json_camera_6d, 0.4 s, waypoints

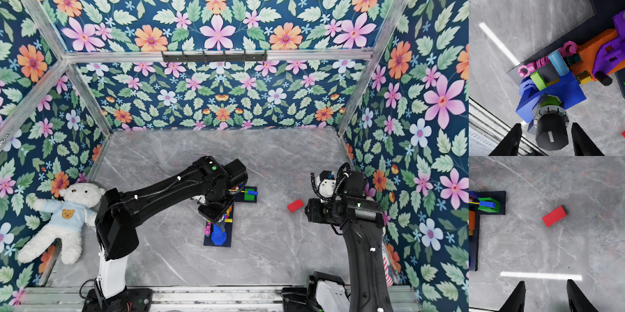R 247 171 758, -17 20 97, 98 12 15, 42. L -55 197 808, 1 64 77, 60 -62 51, 52. Camera 883, -1 -62 -78
{"right": {"position": [0.247, 0.171, 0.758], "rotation": [0.085, -0.973, 0.213, 0.982, 0.118, 0.149], "gripper": 0.042}, "left": {"position": [-0.055, 0.197, 0.808], "rotation": [-0.802, -0.455, 0.388, 0.598, -0.621, 0.507], "gripper": 0.052}}

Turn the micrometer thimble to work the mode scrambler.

{"right": {"position": [0.247, 0.171, 0.758], "rotation": [0.085, -0.974, 0.212, 0.982, 0.118, 0.147], "gripper": 0.043}, "left": {"position": [-0.054, 0.194, 0.809], "rotation": [-0.851, -0.404, 0.336, 0.525, -0.668, 0.527], "gripper": 0.052}}
